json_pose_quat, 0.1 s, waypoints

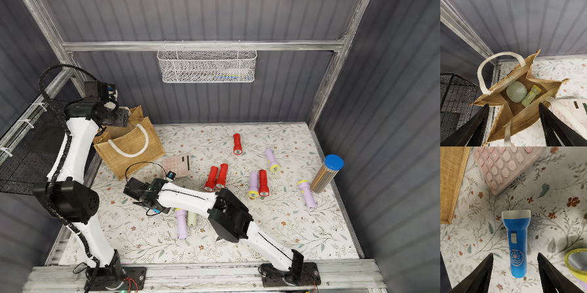R 269 180 59, 43 15 -89, -35 -88 -32, 63. L 511 347 295, 68 21 -70, 7 -97 -23, 75. Camera -124 -66 872, 64 0 -77, -2 -100 -1
{"right": {"position": [0.269, 0.180, 0.059], "rotation": [0.124, -0.949, 0.209, -0.199], "gripper": 0.063}, "left": {"position": [0.511, 0.347, 0.295], "rotation": [0.119, -0.923, 0.010, -0.366], "gripper": 0.075}}

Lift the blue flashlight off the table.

{"right": {"position": [0.268, 0.186, 0.027], "rotation": [0.111, -0.954, 0.202, -0.193]}, "left": {"position": [0.419, 0.320, 0.342], "rotation": [0.036, -0.883, 0.045, -0.467]}}
